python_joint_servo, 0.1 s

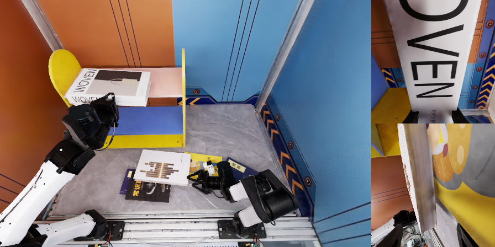R joints 19 86 9 40 -51 64, 200 -99 41, 22 89 -39, -18 -36 -92, 70. L joints -33 64 79 -18 -32 -87, 335 191 462, 100 -1 -5, 5 -8 100, 31. Camera -128 -65 873, 64 0 -77, -1 -100 0
right.servo_j([0.334, 1.505, 0.150, 0.691, -0.888, 1.125])
right.gripper.move(0.070)
left.servo_j([-0.574, 1.123, 1.382, -0.318, -0.552, -1.527])
left.gripper.move(0.031)

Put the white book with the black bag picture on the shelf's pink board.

right.servo_j([0.341, 1.608, 0.139, 0.877, -0.883, 1.114])
left.servo_j([-0.458, 1.301, 1.507, -0.176, -0.437, -1.555])
left.gripper.move(0.012)
